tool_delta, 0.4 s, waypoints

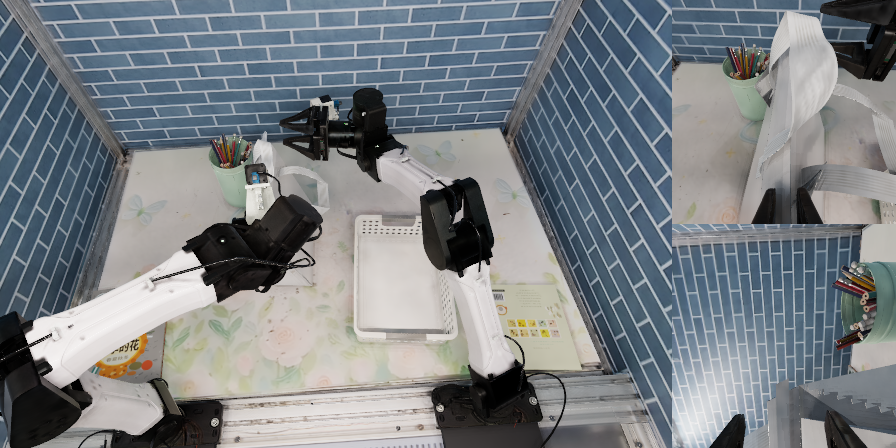R -113 602 633, -100 1 7, 1 100 -2, 49. L -134 588 413, -16 50 85, 99 2 17, 14. Camera 860, -1 83 55, 100 1 0

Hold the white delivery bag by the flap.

R500500500500500500501 L511495495501503500499
